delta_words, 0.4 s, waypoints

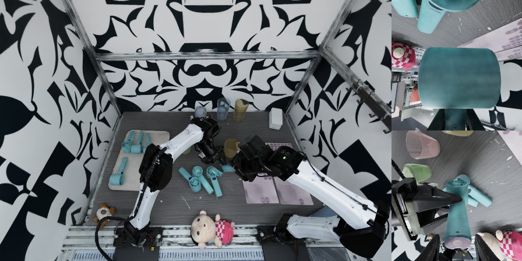R 156 652 329, -37 86 36, 66 52 -54, 40. L 123 722 362, 59 63 -51, 67 -3 74, 22. Camera 887, 0 78 62, 100 0 0

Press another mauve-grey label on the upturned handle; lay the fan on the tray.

R right 2 up 2 near 2 tipaway 0 open 1 L right 0 close 12
